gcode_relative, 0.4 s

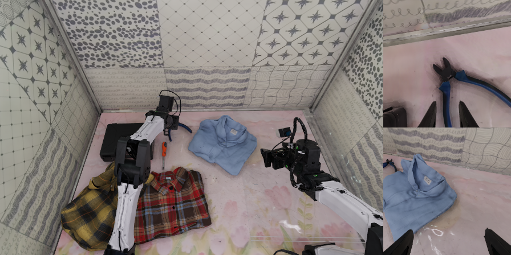R 376 -237 169, 84 22 -49, 26 -97 0, 91. L 612 187 61, 61 -5 -79, -16 -99 -6, 29. Camera -112 77 893, 64 0 -77, -1 -100 -1

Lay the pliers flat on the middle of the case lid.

T1 G91 G1 X0.0 Y0.0 Z0.0 A0.0 B0.0 C0.0 S92.0
T2 G91 G1 X1.6 Y2.7 Z-12.2 A0.9 B1.2 C0.3 S29.2
